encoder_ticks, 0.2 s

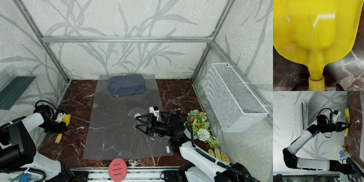R joints 23 64 18 45 -52 90, 219 -66 217, 25 97 -1, -2 -1 -100, 94. L joints 29 95 51 -39 1 27, 258 436 18, 12 2 -99, 2 -100 -2, 42. Camera -51 -59 800, 64 0 -77, 0 -100 0
2311,2778,2255,2560,1452,3072,94,2383,3123,2631,1605,2064,2358,42

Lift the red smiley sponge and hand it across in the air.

2311,2778,2255,2560,1452,3072,95,2354,3062,2644,1518,2085,2425,82
